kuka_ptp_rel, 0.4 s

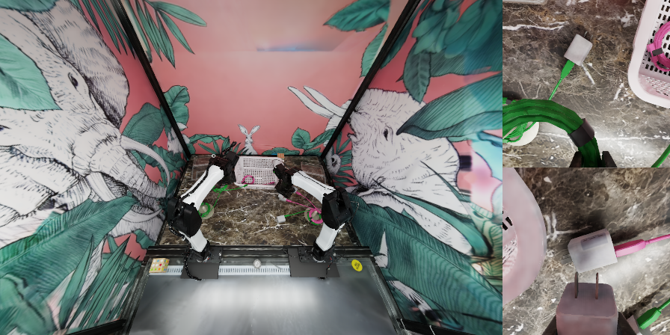R joints 29 105 81 -62 5 66, 317 -147 103, 10 -5 -99, -61 -79 -3, 35. L joints -22 97 93 -73 -13 -36, 338 197 204, 29 11 -95, 25 -97 -4, 15. Camera -119 63 900, 63 -1 -77, 0 -100 2

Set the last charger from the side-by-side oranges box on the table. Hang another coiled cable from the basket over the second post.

R: PTP_REL {A1 6.03, A2 1.86, A3 -0.16, A4 0.21, A5 0.67, A6 10.55}
R: GRIP(18.1)
L: PTP_REL {A1 3.27, A2 -7.01, A3 -13.36, A4 6.38, A5 -0.03, A6 0.11}
L: GRIP(0.0)
